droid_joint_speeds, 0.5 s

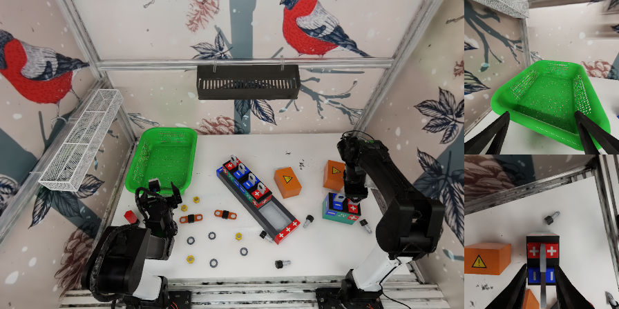R joints -1 99 88 -81 20 104, 301 -375 152, -8 -35 -93, -96 26 -2, 36. L joints -5 85 11 69 -24 -1, 354 340 135, 94 32 -12, 32 -95 -2, 90. Camera -111 72 887, 64 -1 -77, -2 -100 0

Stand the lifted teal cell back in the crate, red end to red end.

[0.02, 0.02, 0.19, -0.17, -0.02, -0.05, 0.60, 0.00, 0.00, 0.00, 0.00, 0.00, 0.00, 0.00]
